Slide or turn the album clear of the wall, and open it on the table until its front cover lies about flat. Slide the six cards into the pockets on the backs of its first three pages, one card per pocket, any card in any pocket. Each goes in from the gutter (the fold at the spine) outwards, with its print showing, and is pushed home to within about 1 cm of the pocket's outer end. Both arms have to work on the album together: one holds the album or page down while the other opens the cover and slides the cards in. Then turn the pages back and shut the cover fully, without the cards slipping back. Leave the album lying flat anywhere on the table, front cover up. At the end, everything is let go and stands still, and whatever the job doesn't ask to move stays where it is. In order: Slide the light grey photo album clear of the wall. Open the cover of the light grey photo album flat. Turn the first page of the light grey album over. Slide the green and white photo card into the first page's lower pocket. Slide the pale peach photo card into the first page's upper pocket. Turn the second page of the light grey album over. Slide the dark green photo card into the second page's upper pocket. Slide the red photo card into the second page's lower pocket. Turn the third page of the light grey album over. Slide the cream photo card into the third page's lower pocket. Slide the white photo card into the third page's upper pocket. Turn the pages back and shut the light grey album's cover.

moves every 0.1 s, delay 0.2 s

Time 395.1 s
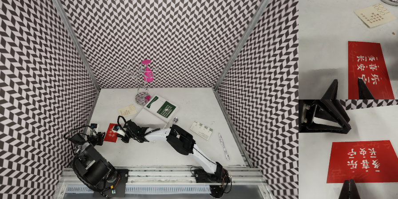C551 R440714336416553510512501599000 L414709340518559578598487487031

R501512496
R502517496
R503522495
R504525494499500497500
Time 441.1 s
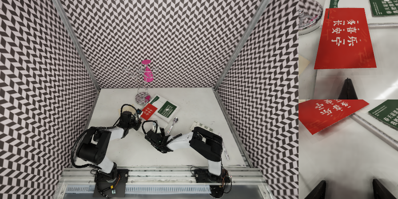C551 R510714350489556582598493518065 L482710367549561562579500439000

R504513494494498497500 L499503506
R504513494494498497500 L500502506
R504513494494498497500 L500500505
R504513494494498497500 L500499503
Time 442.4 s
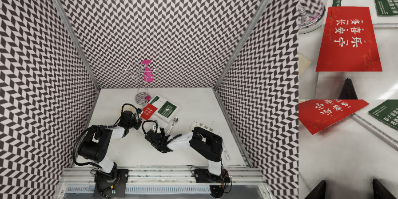C551 R510714350489556582598493518065 L482711369547562563580500440000

R504513494494498497500 L505501507
R504513494494498497500 L505500508
R504513494494498497500 L506500509
R504513494494498497500 L507501510
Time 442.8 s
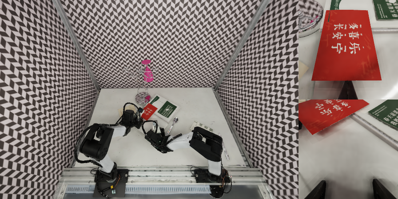C551 R510714350489556582598493518065 L485711371547562563580500440000

R504513494494498497500 L507501509
R504513494494498497500 L507502508
R504513494494498497500 L505502506
R504513494494498497500 L505503505
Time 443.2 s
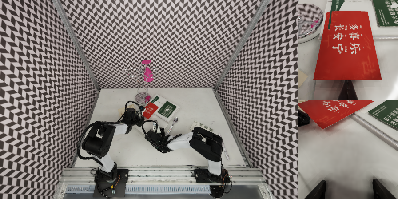C551 R510714350489556582598493518065 L487710374547561563580500440000

R504513494494498497500 L504503505
R504513494494498497500 L505503506
R504513494494498497500 L503503503
R504513494494498497500 L501504500
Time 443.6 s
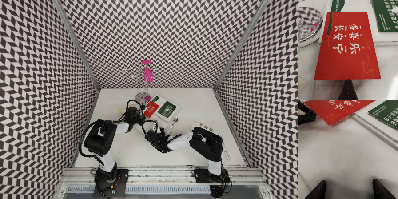C551 R510714350489556582598493518065 L489710377547561564580500440000

R504513494494498497500 L499505498
R504513494494498497500 L499505498
R504513494494498497500 L499505498
R504513494494498497500 L499504498
R504513494494498497500 L499503498
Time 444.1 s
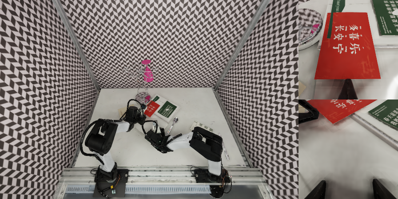C551 R510714350489556582598493518065 L490710377547561564580500440000

R504513494494498497500
R504513494494498497500
R504513494494498497500
R504513494494498497500
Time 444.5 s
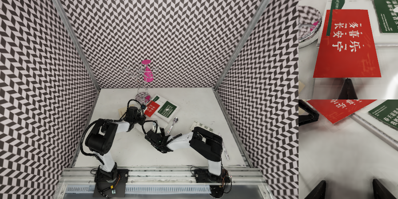C551 R510714350489556582598493518065 L489711377547562563580500440000

R504513494494498497500
R504513494494498497500
R504513494494498497500
R504513494494498497500 L503500503
R504513494494498497500 L506500507
R504513494494498497500 L508500510
R504513494494498497500 L509498512
R504513494494498497500 L509498512
R504513494494498497500 L509498512
R504513494494498497500 L509498513
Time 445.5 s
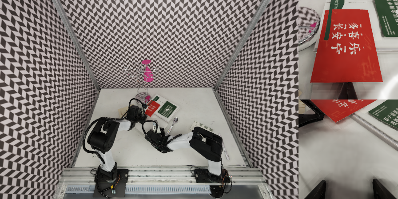C551 R510714350489556582598493518065 L492711380547562563580500440000

R504513494494498497500 L509498513
R504513494494498497500 L509498512
R504513494494498497500 L508498510
R504513494494498497500 L507498508
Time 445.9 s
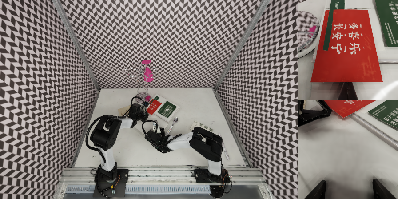C551 R510714350489556582598493518065 L494711384547562563580500440000

R504513494494498497500 L506498508
R504513494494498497500 L506498508
R504513494494498497500 L506499508
R504513494494498497500 L505499506
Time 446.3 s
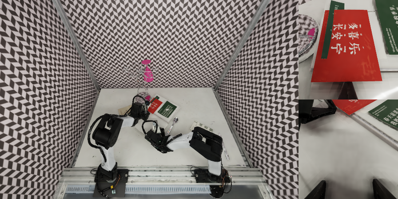C551 R510714350489556582598493518065 L496711386547562563580500440000

R504513494494498497500 L503499504
R504513494494498497500 L502498502
R504513494494498497500 L501498502
R504513494494498497500 L501498502
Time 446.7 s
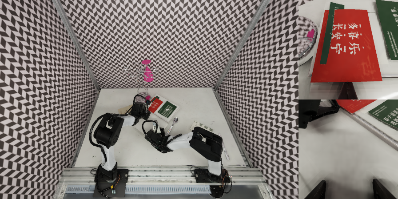C551 R510714350489556582598493518065 L497711387547563563580500440000

R504513494494498497500 L501498502
R504513494494498497500 L501499501
R504513494494498497500
R504513494494498497500
R504513494494498497500
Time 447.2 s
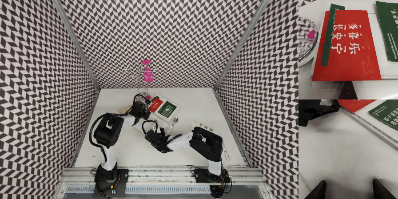C551 R510714350489556582598493518065 L498711388547562563580500441000

R504513494494498497500
R504513494494498497500
R504513494494498497500
R504513494494498497500
R504513494494498497500 L496495496
R504513494494498497500 L491491491
R504513494494498497500 L492484491496498502500
R504513494494498497500 L493476491493496504500
R504513494494498497500 L498472499491494506500
R504513494494498497500 L502472506490492507500
R504513494494498497500 L504485506487493509500
R504513494494498497500 L501501502484493510500
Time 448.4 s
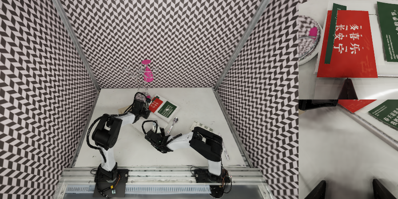C551 R510714350489556582598493518065 L498706388542567560582499443000

R504513494494498497500 L496516496484495510500
R504513494494498497500 L491527489486496508500
R504513494494498497500 L490526487490498506500
R504513494494498497500 L493517491494499503500
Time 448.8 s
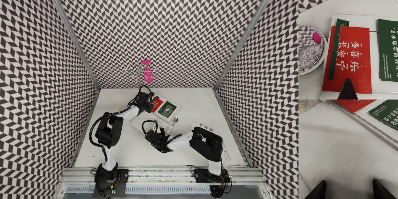C551 R510714350489556582598493518065 L501701392536574557585499447000

R504513494494498497500 L495515494496499502500
R504513494494498497500 L495516494497499502500
R504513494494498497500 L495517494497499502500
R504513494494498497500 L496517494
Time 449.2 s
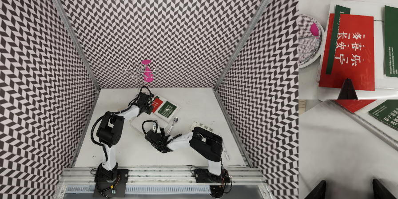C551 R510714350489556582598493518065 L500705391533578554586499448000

R504513494494498497500 L496514496
R504513494494498497500 L497510496
R504513494494498497500 L497508496
R504513494494498497500 L497508496
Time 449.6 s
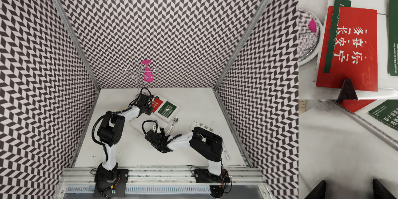C551 R510714350489556582598493518065 L499707390532579553586499449000

R504513494494498497500 L497508496
R504513494494498497500 L497508496
R504513494494498497500 L497507496
R504513494494498497500 L497508495
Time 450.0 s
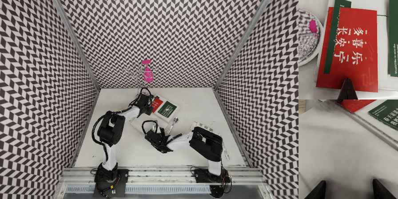C551 R510714350489556582598493518065 L500707391533578553586499449000

R504513494494498497500 L497507495
R504513494494498497500 L496507494497500501500
R504513494494498497500 L496507494497500502500
R504513494494498497500 L496507494497500502500
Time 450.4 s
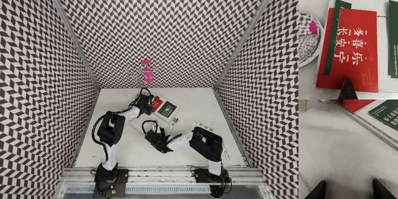C551 R510714350489556582598493518065 L500707391533577554586499449000

R504513494494498497500 L496507494497500502500
R504513494494498497500 L498507497497500502500
R504513494494498497500 L499508500497500502500
R504513494494498497500 L501507502497500502500
R504513494494498497500 L502507504497500502500
R504513494494498497500 L504507506497500502500
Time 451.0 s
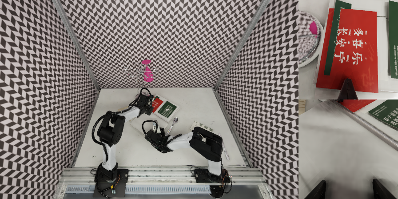C551 R510714350489556582598493518065 L500707391533577554586499449000

R504513494494498497500 L505507508
R504513494494498497500 L506507508
R504513494494498497500 L506507507
R504513494494498497500 L505507505
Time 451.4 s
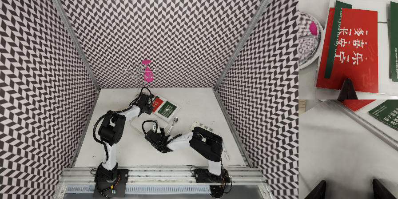C551 R510714350489556582598493518065 L500707392532578553586499449000

R504513494494498497500 L504507503
R504513494494498497500 L503507502
R504513494494498497500 L503507502
R504513494494498497500 L503507502
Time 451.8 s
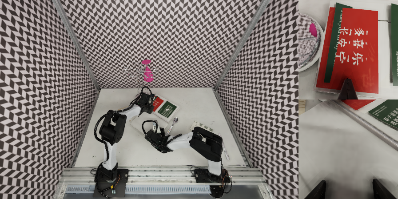C551 R510714350489556582598493518065 L501707394532578553586500449000

R504513494494498497500 L502507501
R504513494494498497500 L501507499
R504513494494498497500 L500507497
R504513494494498497500 L500507497
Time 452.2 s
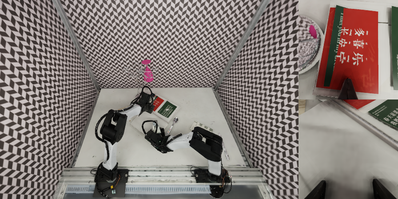C551 R510714350489556582598493518065 L502707395532578554586500449000

R504513494494498497500 L500507497
R504513494494498497500 L500507498
R504513494494498497500 L500506497
R504513494494498497500 L500506497
R504513494494498497500 L501507498
R504513494494498497500 L503507499
R504513494494498497500 L503506500
R504513494494498497500 L504506501
R504513494494498497500 L504506501
R504513494494498497500 L504506501
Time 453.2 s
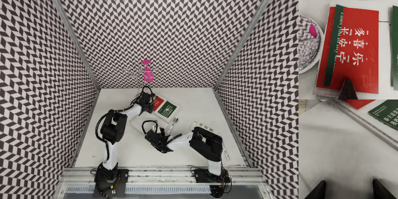C551 R510714350489556582598493518065 L502707395531579553586500449000

R504513494494498497500 L504507501
R504513494494498497500 L503507501
R504513494494498497500 L503506501
R504513494494498497500 L504506501
R504513494494498497500 L504506501
R504513494494498497500 L504506501
R504513494494498497500 L503506501
R504513494494498497500 L504506501
R504513494494498497500 L504506501
R504513494494498497500 L504506501
R504513494494498497500 L503506501
R504513494494498497500 L501504499
R504513494494498497500 L500501498
R504513494494498497500 L500495498501501498500
R504513494494498497500 L500489499502501498500
R504513494494498497500 L501480500504501497500
R504513494494498497500 L501472500506501496500
R504513494494498497500 L497473496503501498500
R504513494494498497500 L494476492500501499500
R504513494494498497500 L492479489
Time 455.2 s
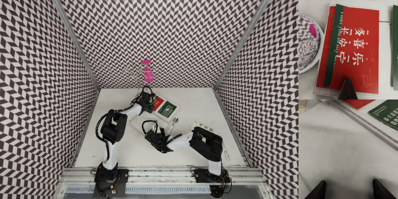C551 R510714350489556582598493518065 L502707395531579553586500449000

R504513494494498497500 L490483488
R504513494494498497500 L493487491502501498500
R504513494494498497500 L496491494503501498500
R504513494494498497500 L498494498503501498500
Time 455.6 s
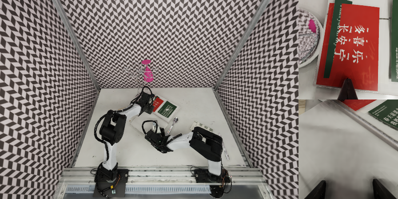C551 R510714350489556582598493518065 L500707392530581551586500449000

R504513494494498497500 L499496499503501498500
R504513494494498497500 L498496499
R504513494494498497500 L499499499
R504513494494498497500 L499502499
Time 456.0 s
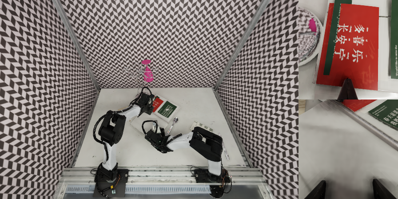C551 R510714350489556582598493518065 L500707391530580552586500449000

R504513494494498497500 L499502499
R504513494494498497500 L498504499
R504513494494498497500 L498506499
R504513494494498497500 L498506499
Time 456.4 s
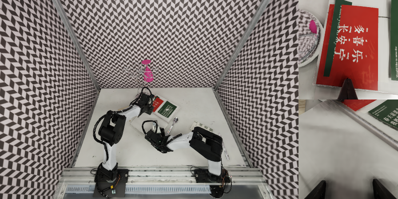C551 R510714350489556582598493518065 L500707392531579553586500449000

R504513494494498497500 L498506498
R504513494494498497500 L498506498
R504513494494498497500 L498506498
R504513494494498497500 L498506498
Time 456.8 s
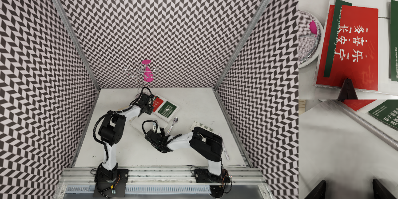C551 R510714350489556582598493518065 L500707392531579553586500449000

R504513494494498497500 L498506498
R504513494494498497500 L498506497
R504513494494498497500 L498506496
R504513494494498497500 L498506496
R504513494494498497500 L498506496
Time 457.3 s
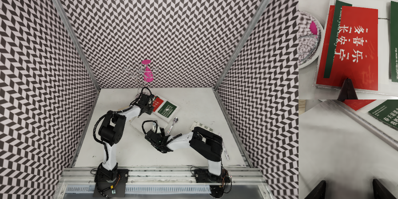C551 R510714350489556582598493518065 L500707392531578554586500449000

R504513494494498497500 L498506496
R504513494494498497500 L498506496
R504513494494498497500 L498506496
R504513494494498497500 L499506498
R504513494494498497500 L500506501
R504513494494498497500 L501507503
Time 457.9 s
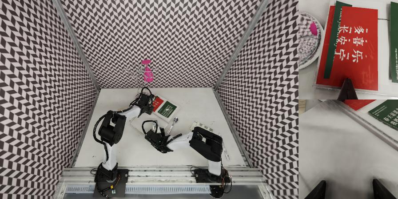C551 R510714350489556582598493518065 L500707392532578554586500449000

R504513494494498497500 L503506504
R504513494494498497500 L503506504
R504513494494498497500 L503506503
R504513494494498497500 L502506502497501501500
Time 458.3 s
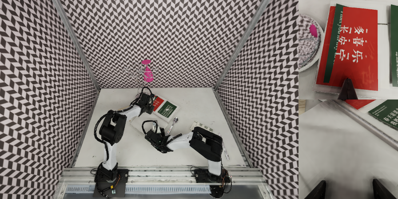C551 R510714350489556582598493518065 L501707394532577555586500449000

R504513494494498497500 L501507501497501501500
R504513494494498497500 L501507501
R504513494494498497500 L501506501
R504513494494498497500 L501506501
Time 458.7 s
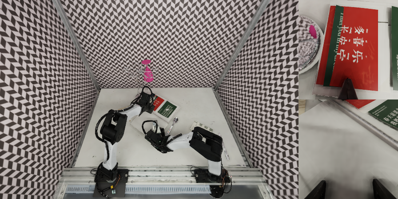C551 R510714350489556582598493518065 L502707395532578554586500449000

R504513494494498497500 L501506501
R504513494494498497500 L501506501
R504513494494498497500 L501506501
R504513494494498497500 L501506501
R504513494494498497500 L501506501
R504513494494498497500 L501506501
R504513494494498497500 L501506501
R504513494494498497500 L501506500
R504513494494498497500 L501506500
R504513494494498497500 L501506501
R504498494494498497500 L501505500
R504483494494498497500 L502503500
R504470494494498497500 L503501500
R501460495498495490500 L502494501500500500500
R494451498502491486500 L502486502502500499500
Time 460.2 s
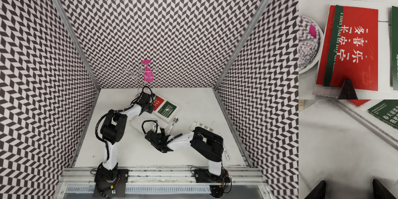C551 R511714349490560580598492518065 L502707395532578553586500449000

R483445500507488484500 L501476503504500498500
R476440501510486484500 L501466504506500497500
R467436500513485485507 L502457504508500496500
R463437500515486486507 L502447505510500495500
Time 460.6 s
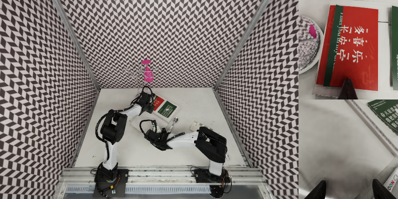C551 R514712346498568574592473527065 L502707395532578553586500449000

R465444501515488487509 L495441493510505494514
R468454501514490488505 L489436484512510493505
R471458501513491489500 L486430478514514492500
R476460504512494496500 L492431491516511491500
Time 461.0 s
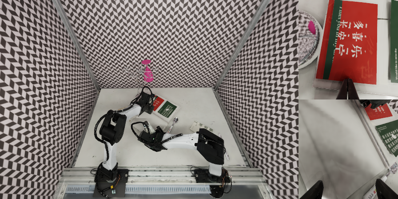C551 R506703343499565576579454540075 L500707390531581550585499448005

R473459504512494497505 L488436496518513491518
R470459503512494497505 L483445494517516491518
R464459502513492496500 L474449488517518491510
R469461502512494500500 L484446497518515491500
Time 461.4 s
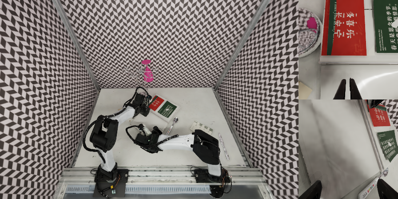C551 R503703341503563577567441545079 L494701382538580547580497440013

R471463502512494499505 L485447500519516491518
R470463502512494498505 L482453501519518491518
R465464501513492496500 L473460496518520492510
R470464502512493500500 L479459500518516493500
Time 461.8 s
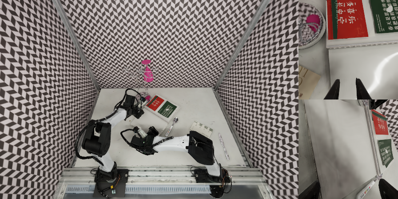C551 R498702339505561579556433549084 L484699377546577544573494432030

R471465502512493499505 L482461503519518493519
R470466503512493499505 L480464505520520493519
R466468502512492497500 L473470505519522493510
R470468501511494500500 L478472507518517495500
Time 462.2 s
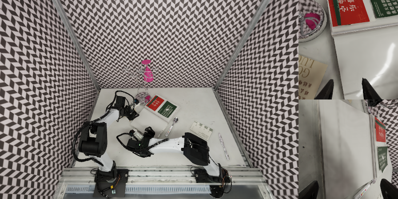C551 R494703338506559581543425551088 L474700374554574539565492424048

R471469501511493499500 L482479511517520495511
R471470502512492498500 L482481517519522494511
R470472503512492497500 L479484521519523494506
R470477503512490495500 L477491526519522494500
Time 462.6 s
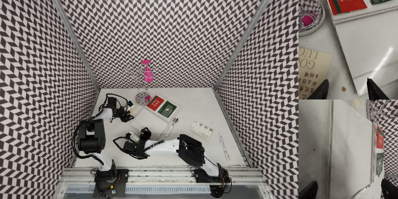C551 R490704337506556582530420552090 L464703373562571533554492416061

R470479504512490494500 L485494528519525494500
R472477505512491497500 L493491527519523494500
R473481508513489496500 L498482520518516495500
R475485509512488496500 L501472512516510496500
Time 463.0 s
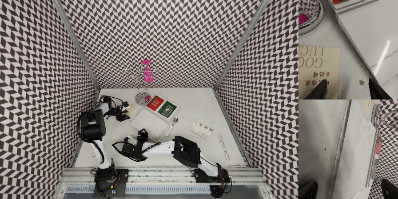C551 R488709336508553584510415552090 L456711379571567523537493407063

R478487509511491498500 L502466511515506496500
R484489511507494502500 L500466515515503497500
R488491514504496505500 L499467516515502497500
R490492513502498507500 L499467517514501497500
